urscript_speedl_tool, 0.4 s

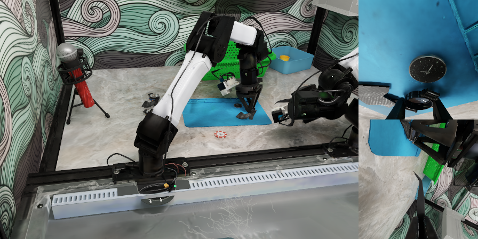R 373 463 910, -16 35 92, -35 -89 28, 8. L 263 536 1006, 17 98 -13, 50 3 86, 36. Camera 557, 1 51 86, 100 -2 0

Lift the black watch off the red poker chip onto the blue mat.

speedl(in_tool([0.000, 0.000, 0.000, 0.00, 0.00, 0.00]), a=5) # right
rq_move(255) # right
speedl(in_tool([-0.001, 0.001, 0.000, 0.00, 0.00, 0.00]), a=5) # left
rq_move(170) # left
